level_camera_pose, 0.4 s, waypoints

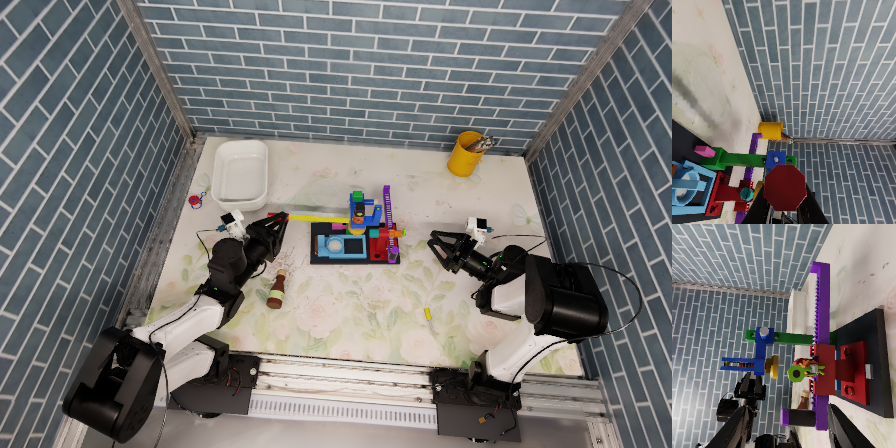R 269 780 416, -80 4 60, 11 99 8, 55. L -112 720 435, 50 9 86, 6 -100 7, 18. Camera 911, 2 86 51, 100 -2 0
R567695354420504560511599508055 L472680359550509586506400507018

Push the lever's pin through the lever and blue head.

L473673360547498588503400496003
